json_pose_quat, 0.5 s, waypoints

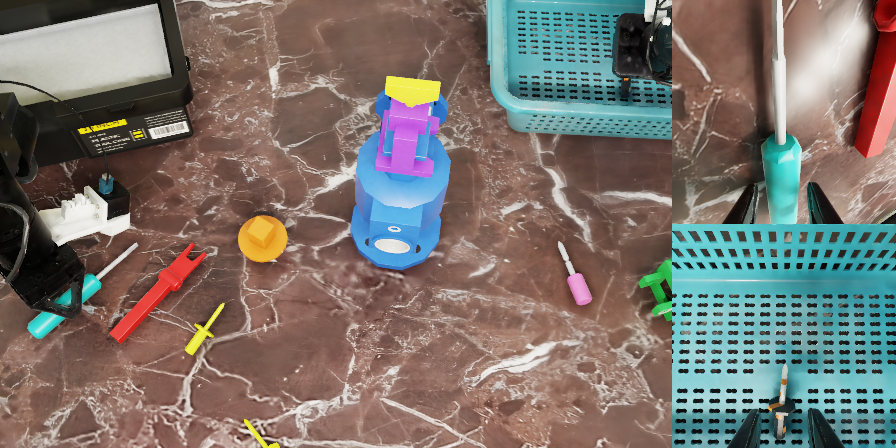R 575 -347 57, 49 -3 -87, -7 -100 0, 33. L 295 303 23, -26 -13 -96, -68 -67 28, 35. Camera 7 -2 857, 41 1 -91, 0 -100 -1
{"right": {"position": [0.575, -0.347, 0.057], "rotation": [0.008, 0.966, -0.036, 0.254], "gripper": 0.033}, "left": {"position": [0.295, 0.303, 0.023], "rotation": [0.114, 0.910, -0.387, -0.096], "gripper": 0.035}}

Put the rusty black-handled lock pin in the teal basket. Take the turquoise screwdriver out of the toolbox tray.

{"right": {"position": [0.539, -0.344, 0.112], "rotation": [0.011, 0.967, -0.037, 0.251], "gripper": 0.034}, "left": {"position": [0.295, 0.304, 0.039], "rotation": [0.115, 0.910, -0.386, -0.096], "gripper": 0.036}}
